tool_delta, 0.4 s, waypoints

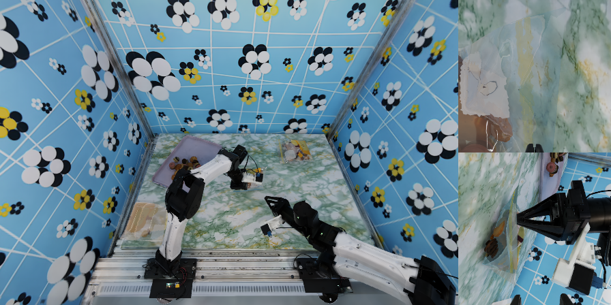R 162 737 342, -58 36 73, -40 -91 13, 28. L 73 817 444, 42 90 -11, -18 -4 -98, 2. Camera 886, 0 77 63, 100 1 0

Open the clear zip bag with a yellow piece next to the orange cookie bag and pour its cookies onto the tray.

R500501500499500500499 L515517444507496461498
